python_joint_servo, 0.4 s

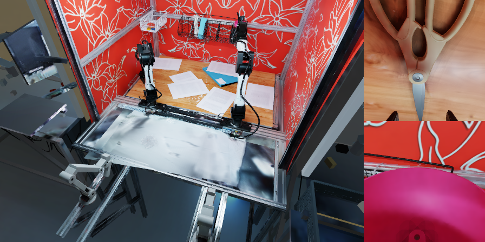R joints 15 112 110 -1 4 0, 590 -169 404, 98 16 -6, 16 -99 0, 51. L joints 34 87 53 -59 0 23, 193 433 56, -3 -2 -100, 20 -98 1, 46. Camera -1101 -305 1031, 68 24 -69, 33 -95 0
right.servo_j([0.253, 1.953, 1.920, -0.020, 0.069, 0.003])
right.gripper.move(0.051)
left.servo_j([0.600, 1.516, 0.927, -1.033, 0.000, 0.400])
left.gripper.move(0.046)

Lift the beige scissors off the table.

right.servo_j([0.253, 2.311, 2.429, -0.183, 0.116, 0.005])
right.gripper.move(0.011)
left.servo_j([0.625, 1.569, 0.812, -0.840, 0.004, 0.454])
